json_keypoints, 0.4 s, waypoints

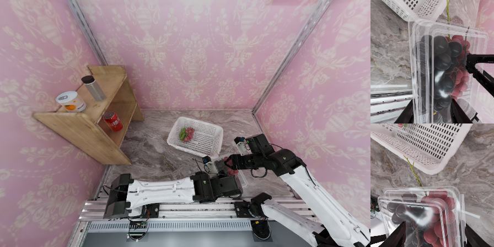R 179 -172 197, 26 44 -86, 18 -90 -40, 69. L 109 -107 189, 45 -47 -76, 18 -79 59, 46. Camera -53 66 798, 63 0 -77, 0 -100 0
{"right": {"points": [148.0, -224.7, 299.8, 170.9, -132.3, 214.4, 187.0, -212.0, 178.6]}, "left": {"points": [55.5, -50.5, 280.0, 115.2, -132.7, 208.2, 103.5, -81.3, 169.4]}}

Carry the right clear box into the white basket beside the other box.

{"right": {"points": [171.3, -211.0, 301.0, 196.2, -118.2, 216.8, 207.8, -196.6, 179.4]}, "left": {"points": [95.6, -39.5, 284.6, 151.0, -127.6, 216.7, 143.1, -78.4, 176.6]}}
